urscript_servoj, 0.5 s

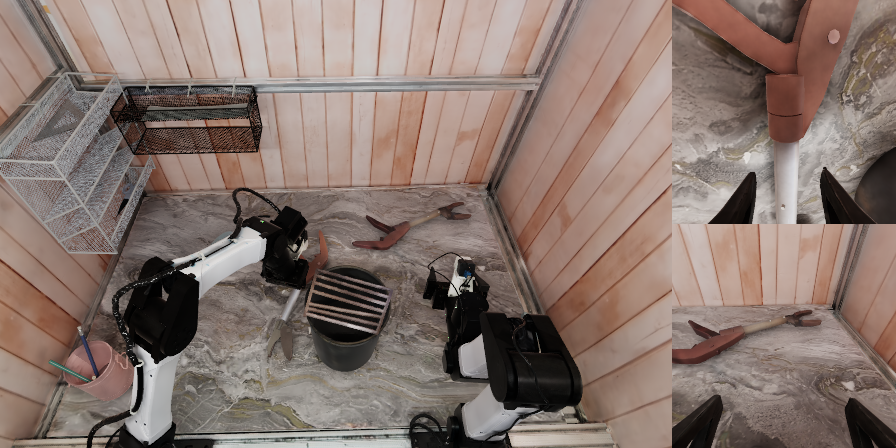R joints -5 91 10 72 4 0, 358 -343 102, 97 -14 -19, -14 -99 1, 93. L joints -32 122 98 -55 6 -13, 374 49 51, 9 -17 -98, -35 -93 13, 47. Camera -120 -57 884, 64 -1 -77, -2 -100 -1
servoj([-0.0880, 1.5963, 0.1729, 1.2491, 0.0646, 0.0006]) # right
rq_move(0) # right
servoj([-0.5553, 2.1380, 1.7041, -0.9580, 0.1015, -0.2275]) # left
rq_move(127) # left

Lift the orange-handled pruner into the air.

servoj([-0.5608, 2.1784, 1.6461, -0.8552, 0.0970, -0.2365]) # left
rq_move(129) # left
